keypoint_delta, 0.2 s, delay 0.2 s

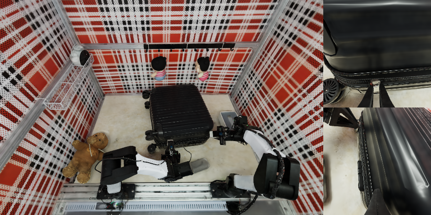R 263 721 381, -82 51 27, 5 -41 91, 0. L 39 772 333, -4 35 94, 100 0 4, 8. Camera 878, -1 77 64, 100 1 0

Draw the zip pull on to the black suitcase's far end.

R500499500500499502500498502 L488504503467499500484497497
